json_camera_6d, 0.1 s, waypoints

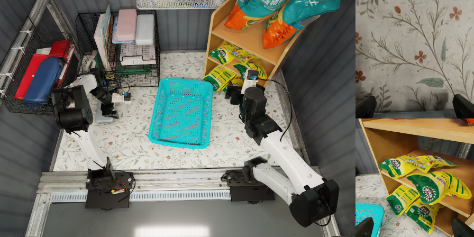R 259 -137 835, 6 -73 68, 100 7 -2, 90. L -308 -50 1062, 30 44 85, 6 88 -48, 90. Camera 936, -2 -46 -89
{"right": {"position": [0.259, -0.137, 0.835], "rotation": [0.033, -0.680, -0.733, 0.998, 0.067, -0.017], "gripper": 0.090}, "left": {"position": [-0.308, -0.050, 1.062], "rotation": [0.953, -0.191, -0.236, 0.058, 0.878, -0.476], "gripper": 0.090}}

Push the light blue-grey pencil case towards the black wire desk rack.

{"right": {"position": [0.259, -0.137, 0.835], "rotation": [0.033, -0.680, -0.733, 0.998, 0.067, -0.017], "gripper": 0.090}, "left": {"position": [-0.329, -0.055, 1.061], "rotation": [0.944, -0.299, -0.140, 0.206, 0.864, -0.459], "gripper": 0.090}}
